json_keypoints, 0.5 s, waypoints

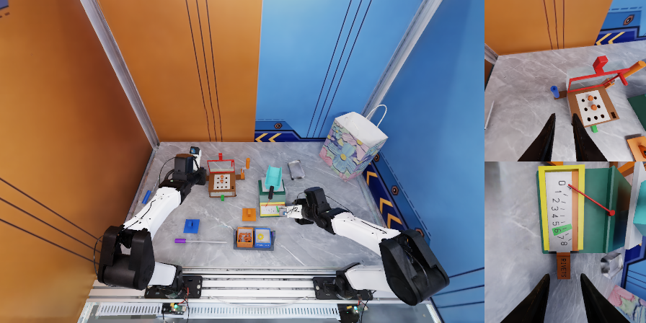R 296 -175 58, 54 28 -79, 82 2 57, 43. L 408 243 183, 77 -12 -62, -15 -99 0, 24. Camera -124 54 879, 64 1 -76, 1 -100 0
{"right": {"points": [230.5, -208.6, 152.6, 269.9, -175.6, 39.6, 321.6, -174.2, 75.7]}, "left": {"points": [315.3, 257.3, 257.7, 404.9, 221.0, 183.3, 411.6, 264.7, 183.2]}}

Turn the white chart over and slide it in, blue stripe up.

{"right": {"points": [244.5, -200.0, 128.6, 283.3, -167.8, 15.1, 335.7, -165.7, 51.6]}, "left": {"points": [315.5, 257.1, 257.6, 405.1, 220.8, 183.1, 411.8, 264.7, 183.1]}}
